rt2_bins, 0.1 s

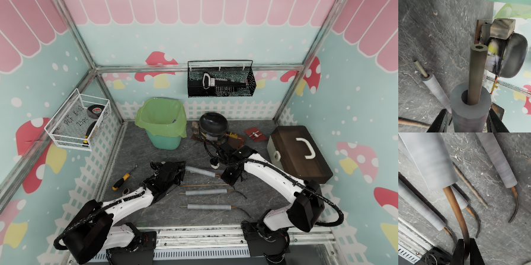R 210 -152 138, 5 5 -100, 74 -67 0, 5. L 304 65 125, 73 -46 -51, 49 -18 85, 41. Camera -108 29 908, 63 -6 -77, -8 -100 2

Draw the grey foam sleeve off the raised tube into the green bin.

0 128 128 128 128 128 128 255 128 128 128 128 128 129 228
